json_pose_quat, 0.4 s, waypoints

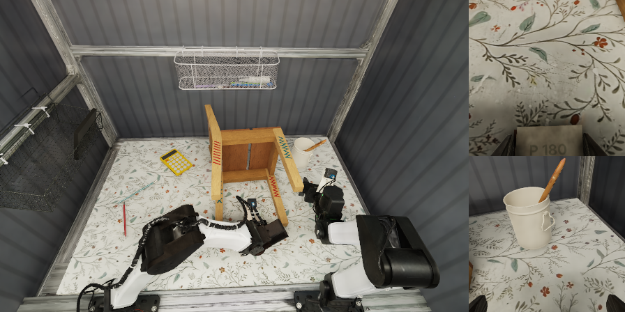R 376 -348 123, 95 -19 -26, -22 -97 -7, 93. L 265 -90 14, 72 -1 -69, 0 -100 2, 55. Camera -121 -5 805, 68 -3 -73, -2 -100 2
{"right": {"position": [0.376, -0.348, 0.123], "rotation": [0.040, 0.786, -0.107, 0.608], "gripper": 0.093}, "left": {"position": [0.265, -0.090, 0.014], "rotation": [0.008, 0.920, 0.006, 0.392], "gripper": 0.055}}

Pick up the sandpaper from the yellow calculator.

{"left": {"position": [0.264, -0.088, 0.014], "rotation": [0.001, 0.921, 0.003, 0.390], "gripper": 0.050}}
